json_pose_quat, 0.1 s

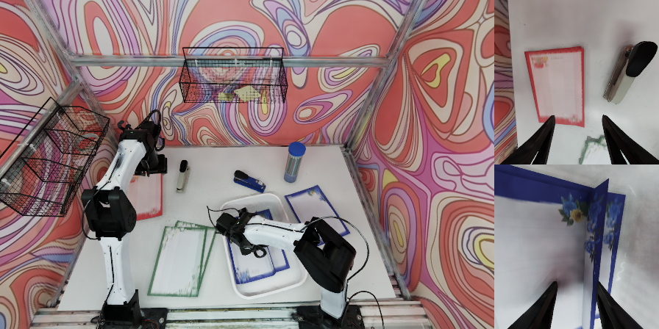R 237 -91 30, 30 -27 -91, 24 -91 35, 54. L 482 317 131, 20 18 -96, 18 -97 -14, 66. Camera -99 -41 883, 64 -1 -77, -1 -100 0
{"right": {"position": [0.237, -0.091, 0.030], "rotation": [0.159, 0.967, 0.148, 0.131], "gripper": 0.054}, "left": {"position": [0.482, 0.317, 0.131], "rotation": [0.082, -0.988, -0.083, -0.106], "gripper": 0.066}}

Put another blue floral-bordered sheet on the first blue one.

{"right": {"position": [0.233, -0.108, 0.022], "rotation": [0.103, 0.979, 0.142, 0.100], "gripper": 0.045}, "left": {"position": [0.482, 0.317, 0.132], "gripper": 0.067}}
